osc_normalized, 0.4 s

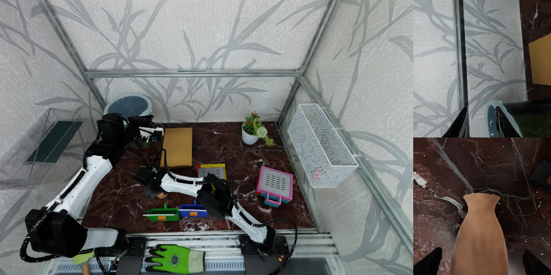R 260 179 41, 35 22 -91, 52 -85 0, 91. L 430 180 354, 86 -45 -25, -25 5 -97, 31. Camera -116 -58 893, 64 -1 -77, -1 -100 0

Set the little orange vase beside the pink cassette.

[-0.092, -0.064, 0.246, 0.003, -0.006, 0.005, -1.00, 0.000, 0.000, 0.000, 0.000, 0.000, 0.000, 0.31]
